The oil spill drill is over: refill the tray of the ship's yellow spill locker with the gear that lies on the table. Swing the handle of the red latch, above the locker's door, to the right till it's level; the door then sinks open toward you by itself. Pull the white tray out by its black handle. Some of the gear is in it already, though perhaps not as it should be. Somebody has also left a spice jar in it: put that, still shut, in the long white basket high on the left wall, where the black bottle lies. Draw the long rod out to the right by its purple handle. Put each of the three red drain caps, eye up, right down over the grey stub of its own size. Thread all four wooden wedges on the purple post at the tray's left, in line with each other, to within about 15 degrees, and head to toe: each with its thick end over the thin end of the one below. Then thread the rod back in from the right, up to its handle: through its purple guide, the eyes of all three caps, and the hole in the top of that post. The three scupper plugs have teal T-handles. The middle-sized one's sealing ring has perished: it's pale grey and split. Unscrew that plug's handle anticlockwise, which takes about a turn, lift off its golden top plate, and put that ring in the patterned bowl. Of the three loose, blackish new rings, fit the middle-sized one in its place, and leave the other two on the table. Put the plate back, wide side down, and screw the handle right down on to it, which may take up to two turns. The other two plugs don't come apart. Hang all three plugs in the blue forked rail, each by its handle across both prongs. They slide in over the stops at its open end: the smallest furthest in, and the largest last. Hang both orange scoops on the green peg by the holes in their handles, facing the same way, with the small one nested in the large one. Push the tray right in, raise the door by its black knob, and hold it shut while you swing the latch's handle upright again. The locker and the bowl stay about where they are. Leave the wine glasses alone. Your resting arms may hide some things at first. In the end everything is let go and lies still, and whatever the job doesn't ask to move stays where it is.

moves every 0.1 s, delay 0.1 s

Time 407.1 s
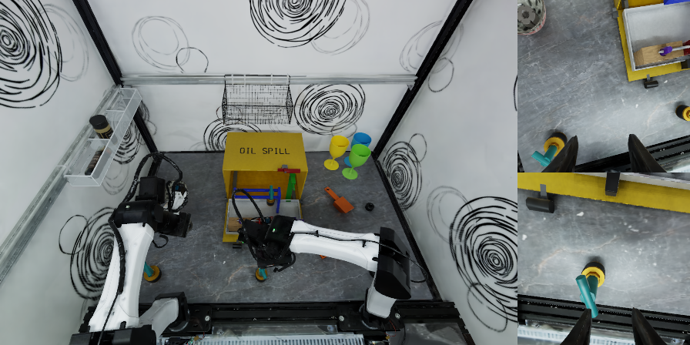C551 R513697315499600510599500516039 L443673333514593535598491483047

R532487513507495500500 L512512487490484500500
R532485514507495501500 L514514486490482501500
R534486514507494501500 L520516485490481503500
R542486514507494501500 L528519482489481504500
R532486513507495501500 L518516486490482504500
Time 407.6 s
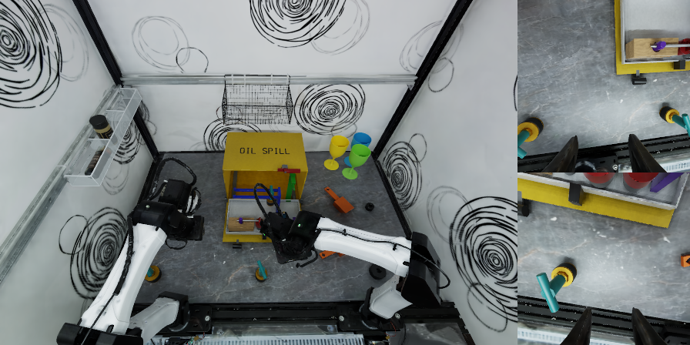C551 R528693319498599515598499521039 L453676329511595527599489496047

R531486512507494501500 L516517487492480506500
R533488512507494501500 L519518487494479507500
R541488513507494501500 L528519484494481508500
R532488511507494501500 L518517488496482508500
R529487510507493501500 L517516489499481509500
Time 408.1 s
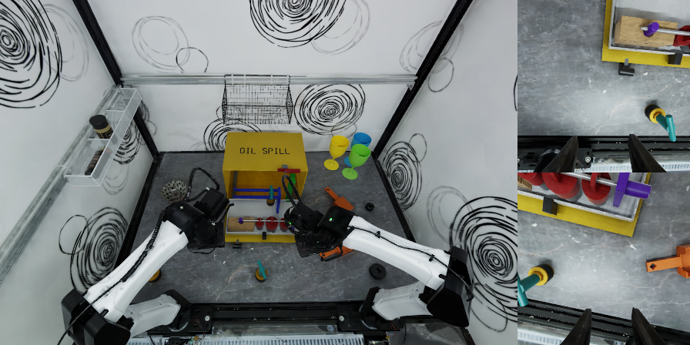C551 R542687324495598521597500525039 L467681323505598520599493510047

R531489510506492500500 L519515489502481510500
R537489511506492500500 L526516486503482510500
R530490508505493501500 L519513491503484509500
R528490507505491502500 L519510494506484508500
R529490507504491502500 L524508495510485507500
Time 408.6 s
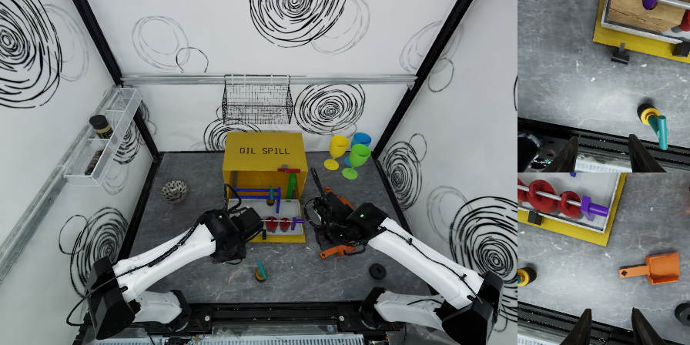C551 R555682329492596528595499530039 L479687317493598518597503523047

R535489510505491503500 L531509492512487507500
R524490506504491503500 L522507496510489506500
R523491505505491503500 L519506497512489505500
R525490507505491503500 L521505497513490504500
R527490508505493503500 L523505495513492504500
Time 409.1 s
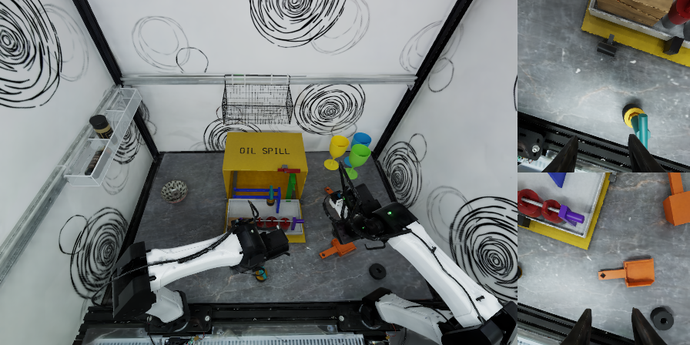C551 R567678333490594532594499533039 L489691313486596524594506532047

R529488510506493503500 L525507494514493503500
R526486510507492503500 L521507496514492503500
R517486508507492504500 L515504499513494502500
R514484509508492503500 L512503500512495502500
R511483509508492503500 L509501501511495502500
